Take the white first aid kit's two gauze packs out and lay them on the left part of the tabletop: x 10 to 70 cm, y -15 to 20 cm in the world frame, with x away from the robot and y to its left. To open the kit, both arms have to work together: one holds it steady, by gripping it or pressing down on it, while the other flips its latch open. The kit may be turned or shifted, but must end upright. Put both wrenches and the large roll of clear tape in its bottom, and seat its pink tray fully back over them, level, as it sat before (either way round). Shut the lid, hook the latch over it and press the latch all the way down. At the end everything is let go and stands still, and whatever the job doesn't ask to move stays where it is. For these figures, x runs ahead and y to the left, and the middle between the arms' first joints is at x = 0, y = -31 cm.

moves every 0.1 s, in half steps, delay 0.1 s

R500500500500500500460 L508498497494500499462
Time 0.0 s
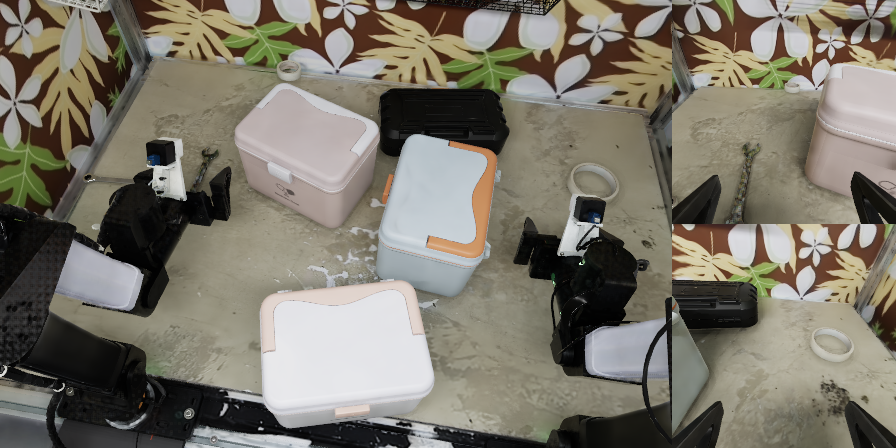C558 R587667354517532593598493484097 L440659379521516596598492480097

R500500500500500500460 L513498496489500498462
R500500500500500500460 L526492488481498495479
R500500500500500500473 L534486482475496494500
R500500500500500500482 L540490471466494493500
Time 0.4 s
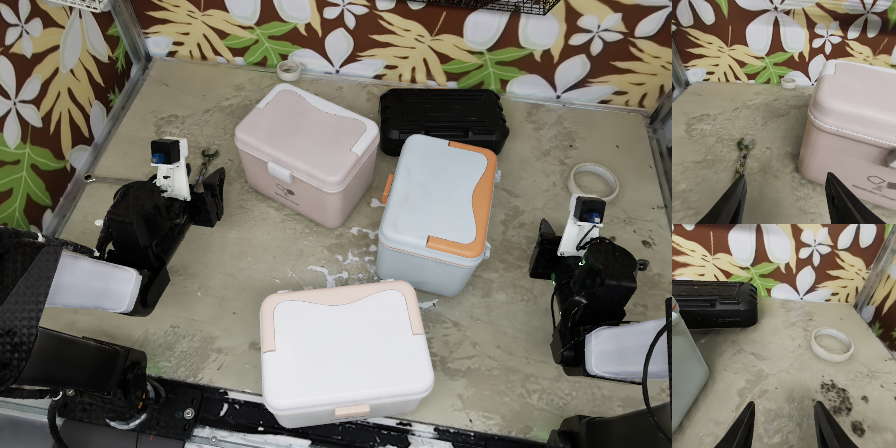C558 R587667354517532593598493484035 L445657377523521595597490478059

R500500500500500500495 L538502459459492495500
R492490501498498500500 L538516445449492498500
R484480503496494503500 L538520433446490503500
R470458503495490505500 L539514418446492507500
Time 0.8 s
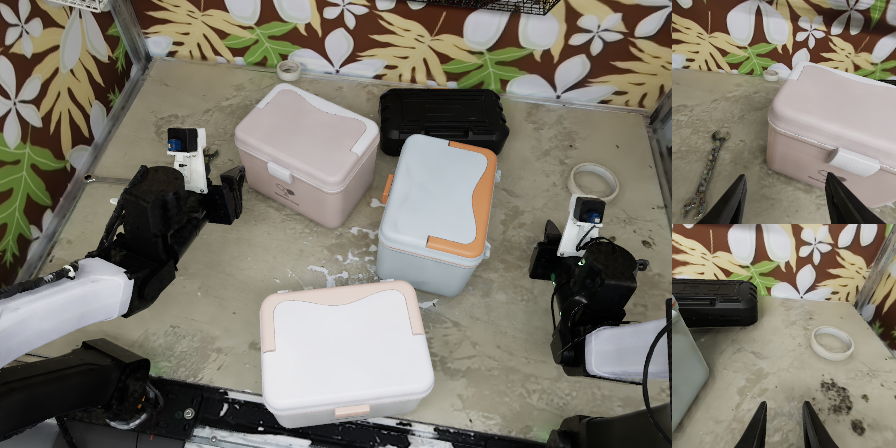C558 R587667353517533593599492485030 L455652370527534590596483478059

R456440505493486507500 L538510409447492511500
R443438499485482509500 L537504394448494517500
R440450490475480510500 L536498385451496522500
R437466476465480512500 L535490368456502530500
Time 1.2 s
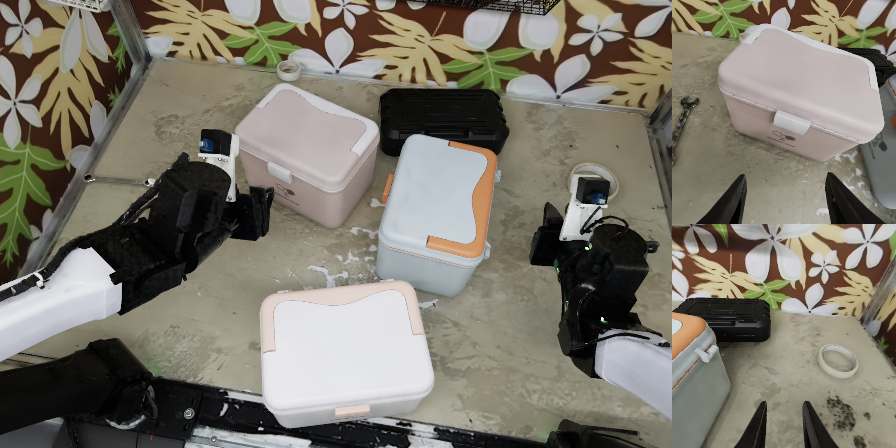C558 R580652355509531595599494492030 L469649355531553579595481475059

R434474466459480511500 L530486361459504535500
R425478454455476510500 L525486358464506540500
R420476444451472508500 L517486359471508545500
R405484431444464503500 L510484363481506544500
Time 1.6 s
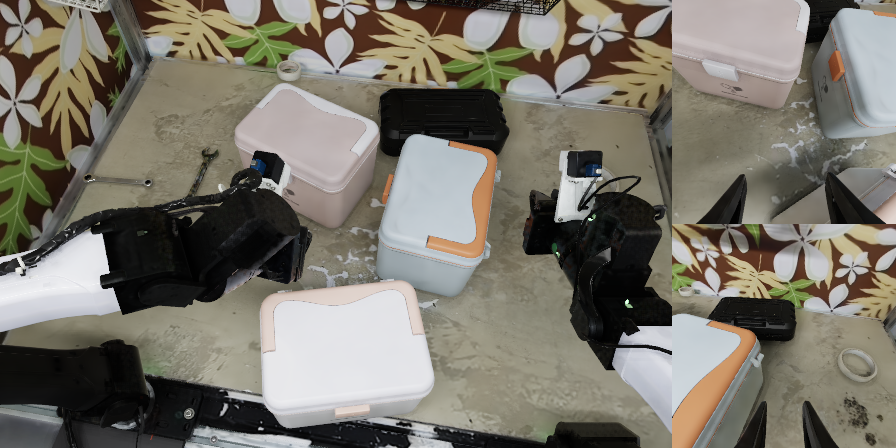C558 R569643351496544590600497506030 L484643331534571562592488464059

R394490420439458498500 L504482367489506542500
R378502403432448493500 L506482367496502537500
R372510389427442488500 L510480365500498535500
R370518378422434481500 L512492364504488526500
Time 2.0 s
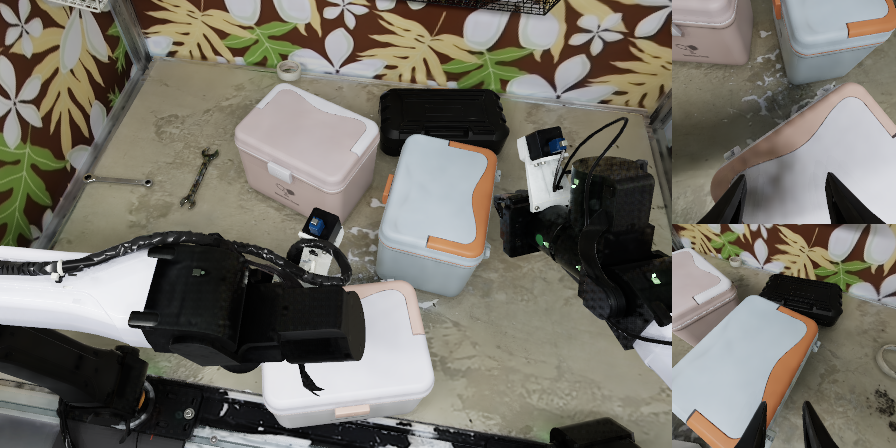C558 R550636342476565572595500532030 L493640304529580552588499452059

R371520369421428477500 L514500366507480519500
R376516363425426476500 L507522383508466511500
R381510358429426475500 L507534397509456505500
R406508374440438480500 L500542427508452499500
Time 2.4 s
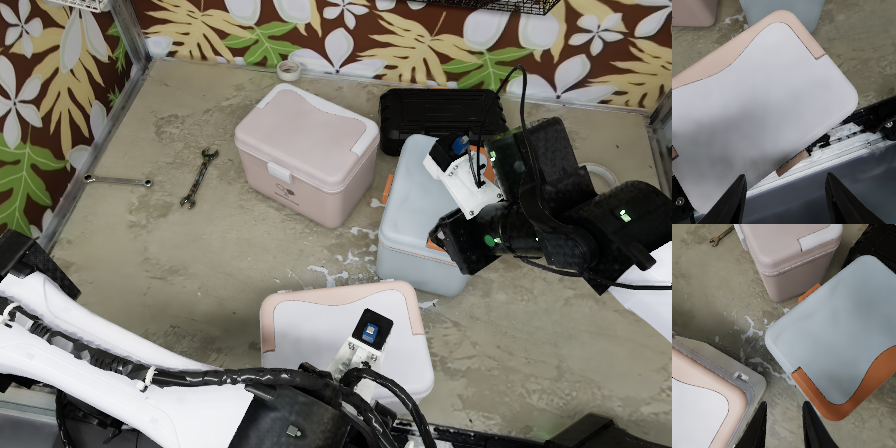C558 R526636326462586533576508565030 L501644278522582552590503457059

R431504392451452484500 L497544446507454495500
R473504425465472487500 L487524480506464497500
R494502450478484491500 L480504499506476499500
R505498471487492496500 L478492512507486503500
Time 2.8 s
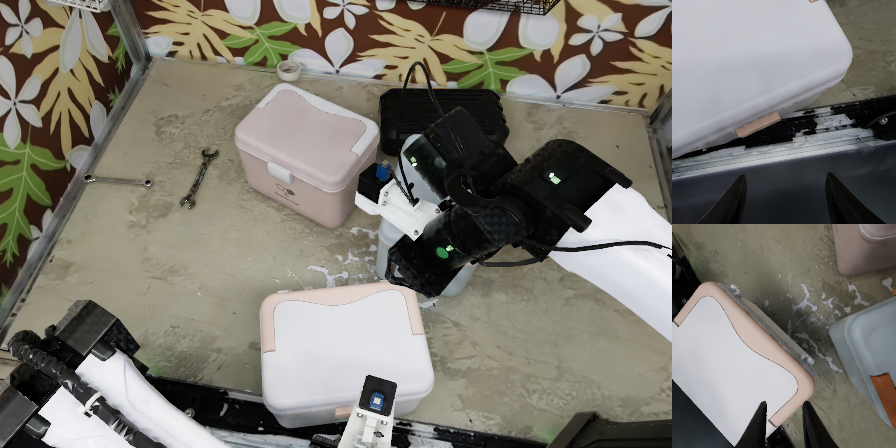C558 R517636316464593510564517575030 L504651270517581555596498473059

R505498479491494497500 L476488514507492507500
R501496484494494499500 L478490514508496509500
R500496488496494499500 L478490514508498511500
R498496490 L480492513508498511500
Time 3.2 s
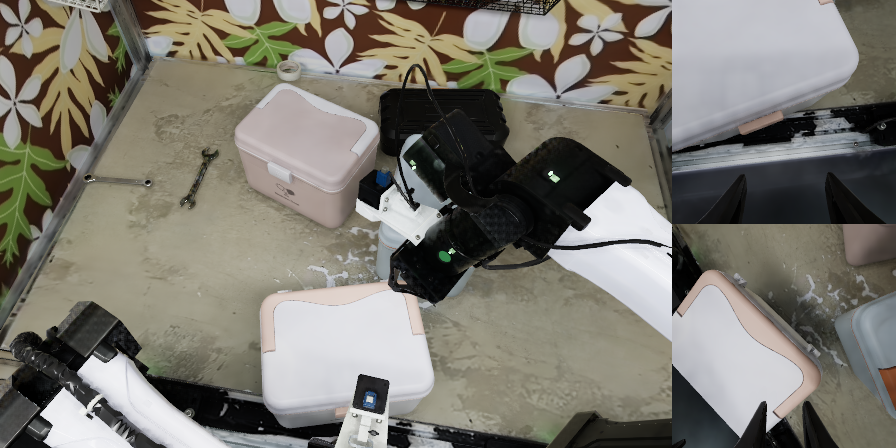C558 R517636314465593507563518576030 L503650270516581556597497476059

R499498494 L482494511508500509500
R499500496 L487498508505500507500
L493500505505500505500
hold
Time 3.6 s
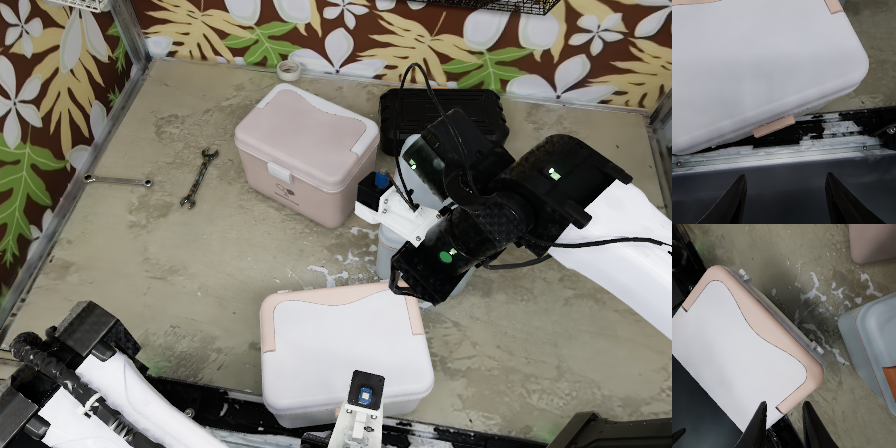C558 R517636313465594505562519577030 L501649271513580558597501477059

hold
hold
hold
hold
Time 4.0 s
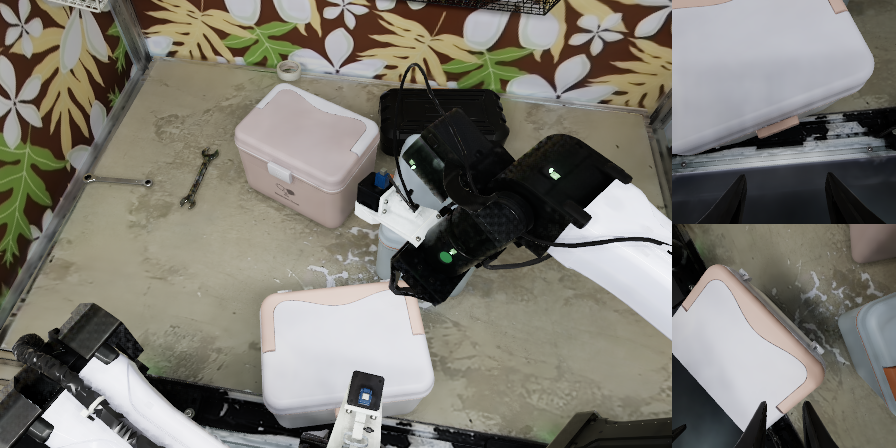C558 R517636313465594505562519577030 L500649271512580559597502477059

L503510508488490498500
L505522515478478500500
L505542528457460499500
L505556540441444502500
L500562536443448499500
L502554522448460494500
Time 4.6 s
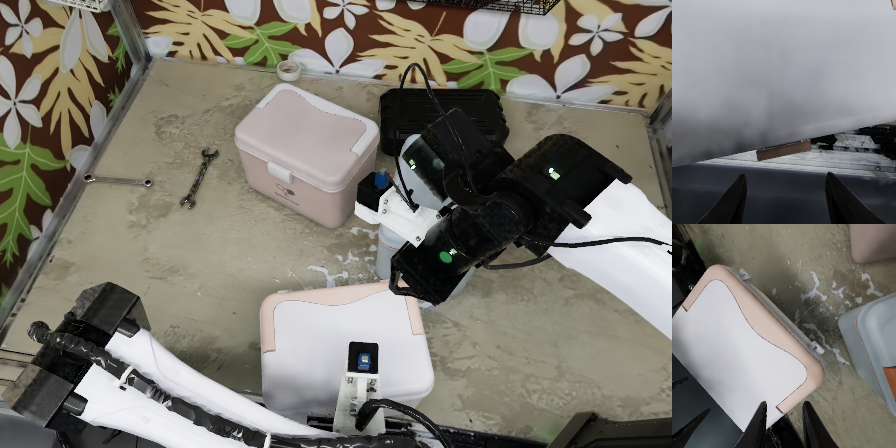C558 R517636313465594505562519577030 L501658280496589545600504501059

L502536502462478490500
L505522493474490490500
L509508490482496489500
L507500493486498490500
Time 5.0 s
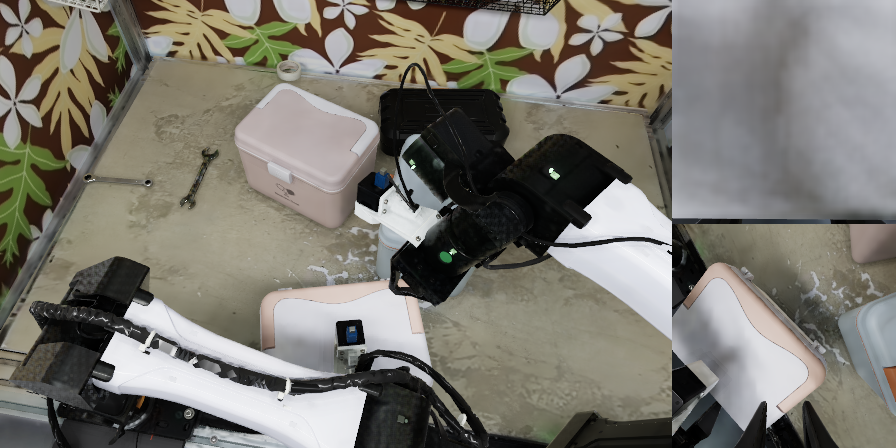C558 R517636313465594505562519577030 L500664280493594533599504510059

L503494495490500491500
L502492498491500493500
L500492500493498493500
L500492500493498493500
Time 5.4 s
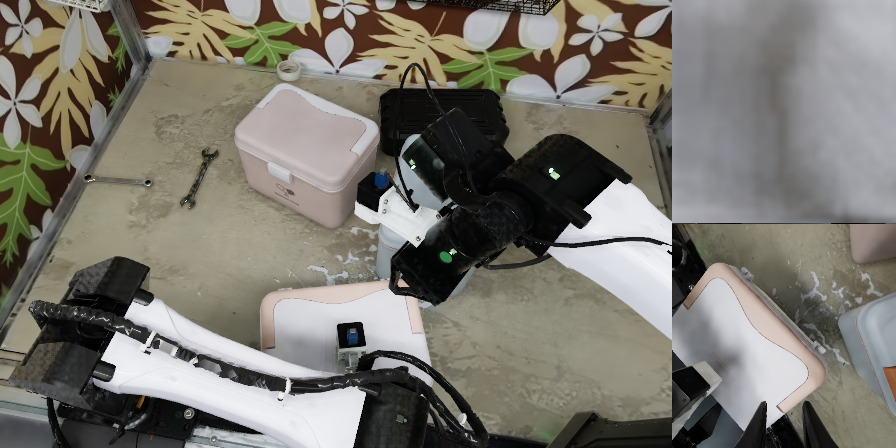C558 R517636313465594505562519577030 L501664279494595531599503510059

L500492500493500495500
L502496500
hold
hold
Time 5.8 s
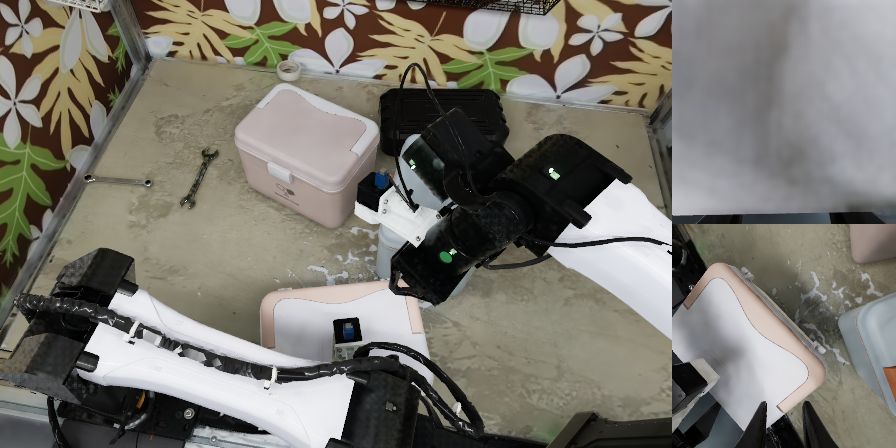C558 R517636313465594505562519577030 L501663280496596529599501510059

hold
hold
hold
L500502500502500500471
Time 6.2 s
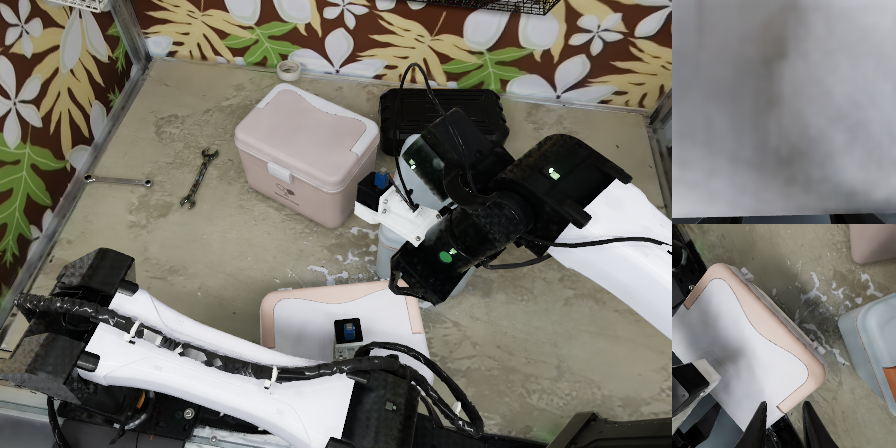C558 R517636313465593505561519577030 L501663279497596528600501510059

L500500500502500500471
L500500500500500500485
L500500502502500500489
L500500502502500500489
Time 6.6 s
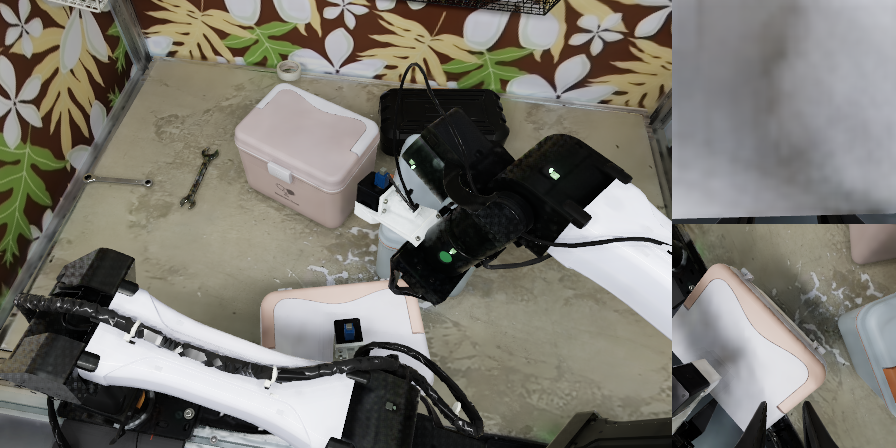C558 R517636313465593506561519577030 L501663279496596528600501510042

L500500500500500500489
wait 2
R497504494500502498500 L492498503502506500490
R494506491502502498500 L485498505502514500490
R494510489501504496500 L471496507500528500490
R496514488503506493500 L461492511502540500490
R500516488503508491500 L458492513502548502490
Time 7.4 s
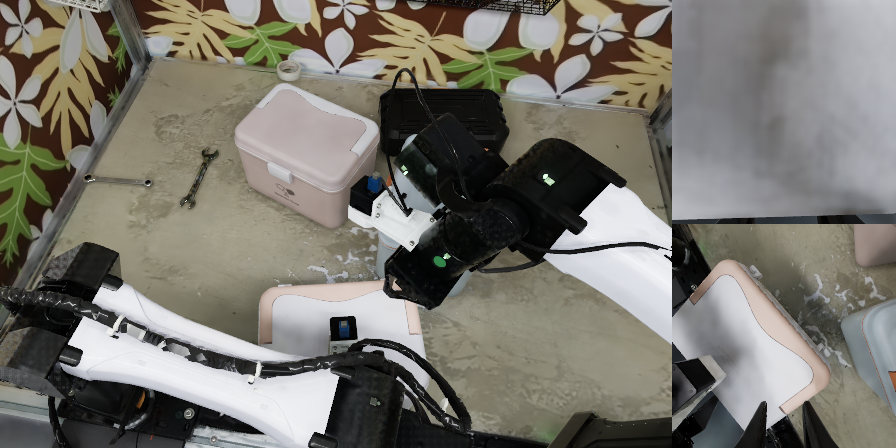C558 R515636312465594507561517578030 L497663281499596528600500501043

R502520486501508492500 L458490513502552502490
R506520485501510492500 L460490515502556502490
R506520487501510492500 L460490517502558500490
R506518485503508491500 L463490518502558500490
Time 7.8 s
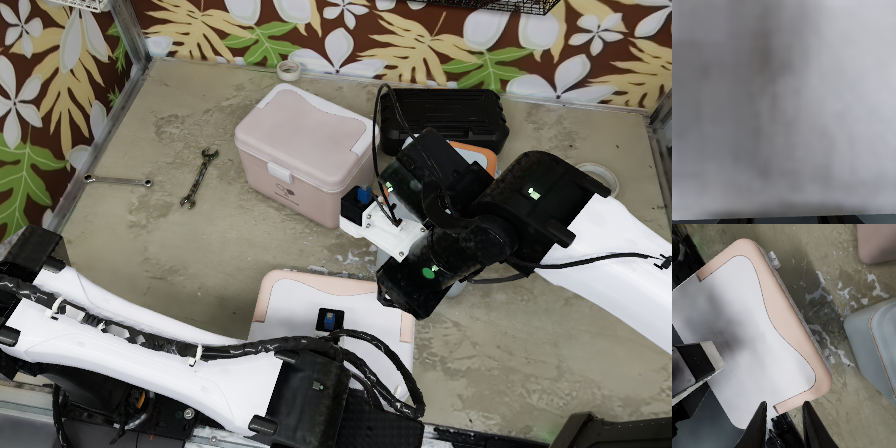C558 R513638309469595507562514577030 L489663283505596527598501479043

R504514487503508491500 L465490520502560500490
R504516487503508491500 L469492523502558500490
R506516487503510491500 L472492525502558498490
R506518487503510491500 L473496523502558498490
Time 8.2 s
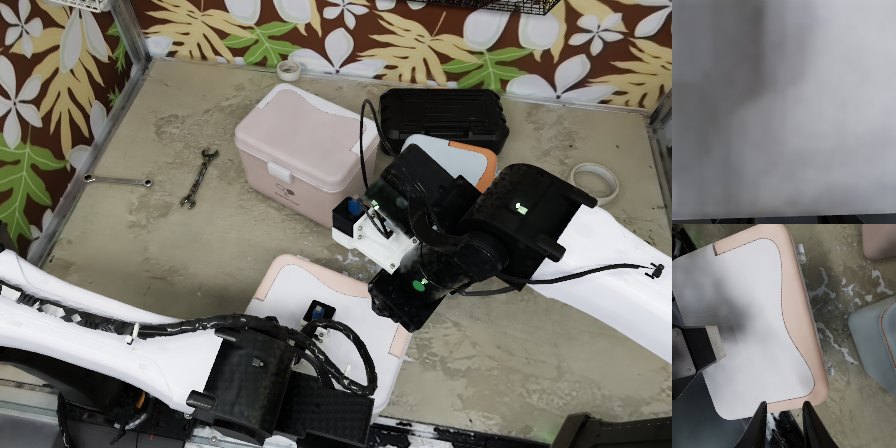C558 R512639307471595509563512577030 L482662288511596526589501455043

R506520487503510491500 L475498522502558498490
R506518487503510491500 L485498517500550498490
R506518489503510491500 L490498512500542500490
R509514492503508493500 L498498502500530500490
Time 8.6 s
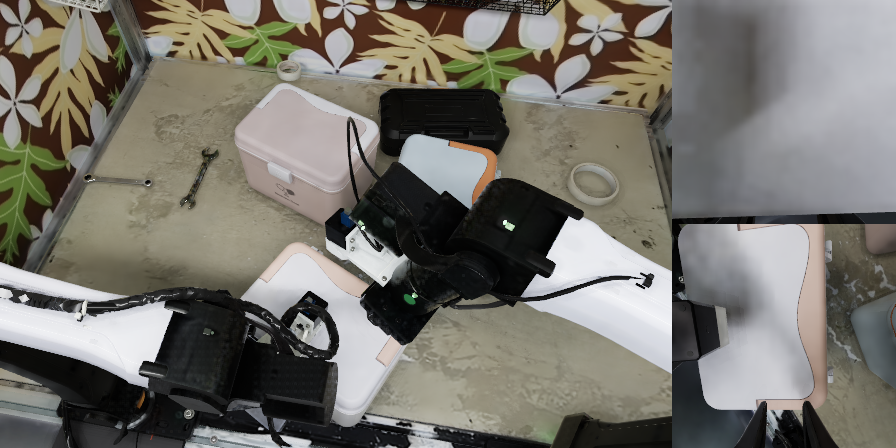C558 R511640305474596510564509576030 L478663292517596523578501438043

R512514498501508494500 L504498497500522500490
R512512500501506496500 L505498495500516500490
R512512500499506496500 L505498495498512500490
R512512500499506496500 L505498495498510498490
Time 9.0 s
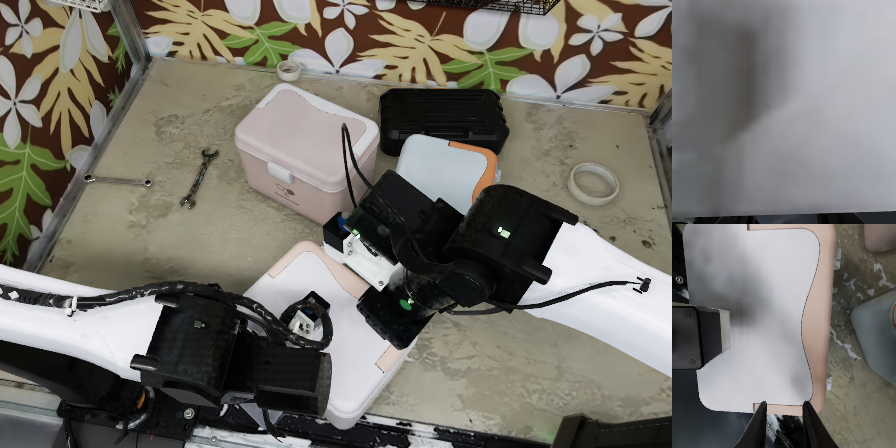C558 R510641304475596511565508575030 L478663293518596522574501433043

R512512498499504496500 L505500493498508498490
R510508498 L505500493498508498490
R508502501 L503500495
R504498501 L504500497
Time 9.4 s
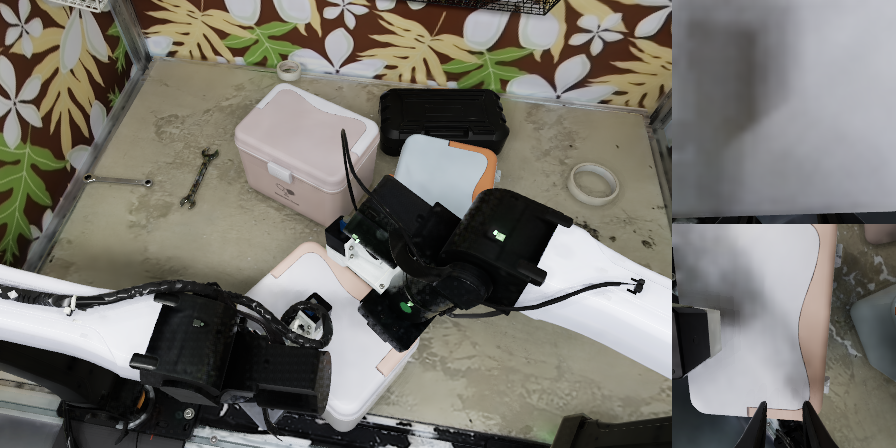C558 R512643304477597511566507574030 L478663292519596521572501431043

R502496502
R502496500
hold
hold
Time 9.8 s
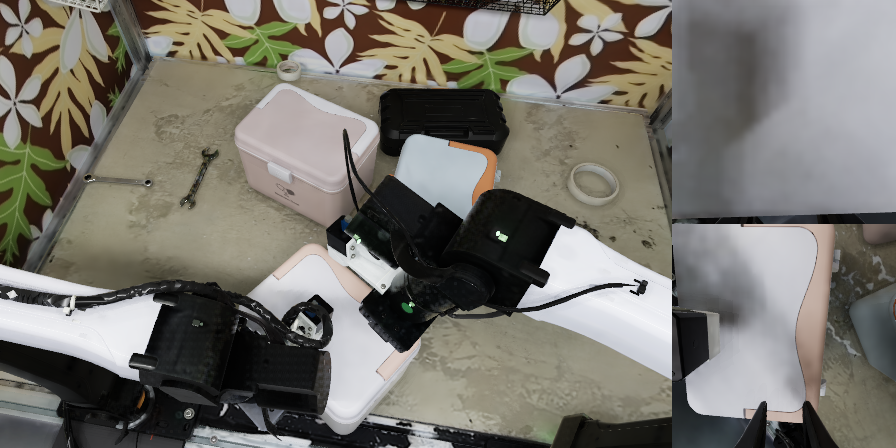C558 R512642304477597512566507574030 L478663292519596521571501430043

hold
hold
hold
R497512507 L500498500500498500514
R492524513 L500498500500498500511
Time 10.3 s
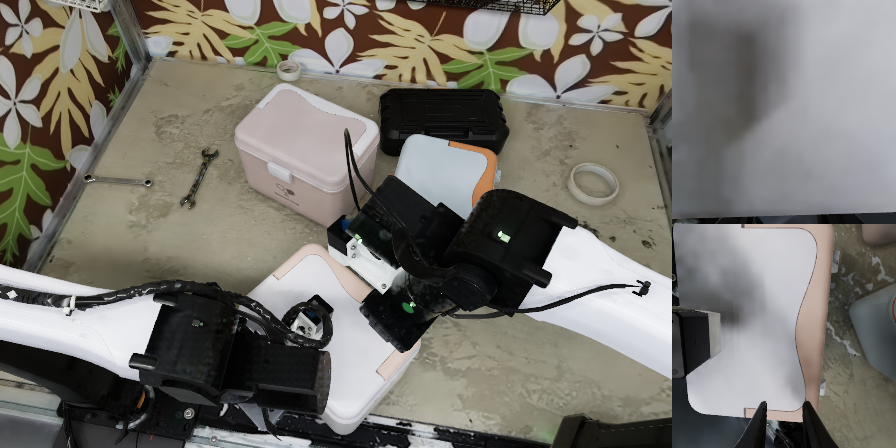C558 R512642304476596512566507574030 L478663292519596521571501430045

R492536513 L500498500500498500508
R492542512
R491538508 L503498504510498488500
R489530508 L503498508523500478500
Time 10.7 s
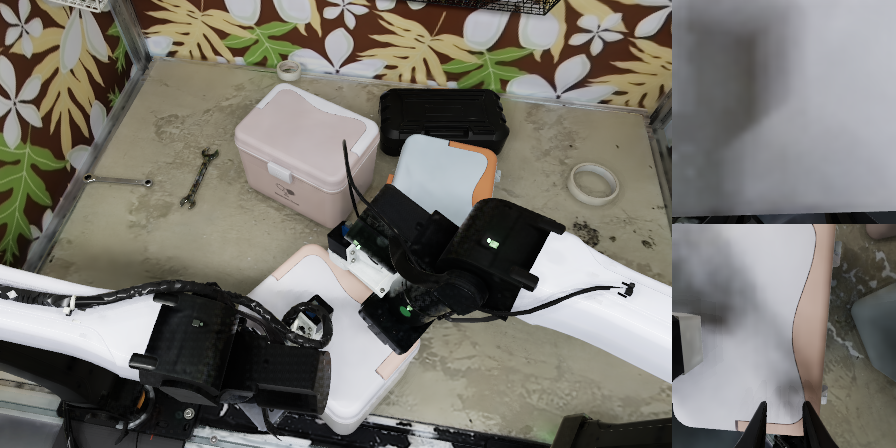C558 R512648305478597511567507574030 L478663292519596521571501430053

R489524508 L504500510532498470500
R491524506 L508496513537494464500
R493524505 L515494518530490471500
R494526503 L515492520519488479500
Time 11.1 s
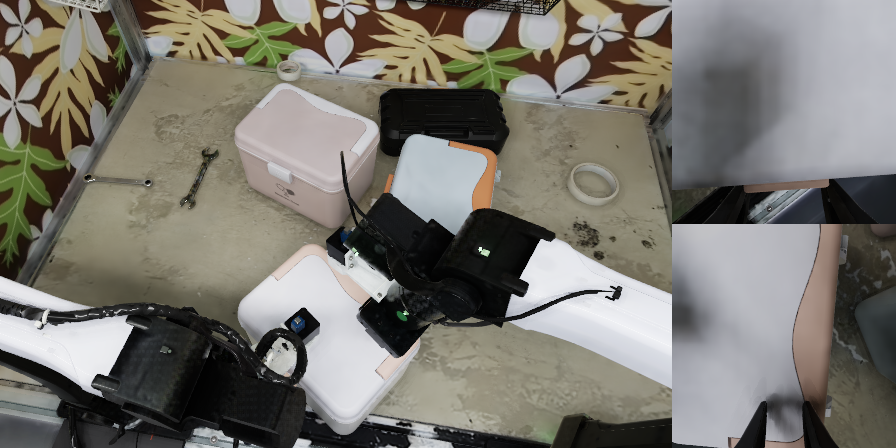C558 R511650305476596513567507574030 L476664291532589532567502426053

R496526503 L515490518512488486500
R498526500 L511492514509492490500
R500526500495498495500 L506496511507492493500
R502526498495498493500 L506496511505494495500
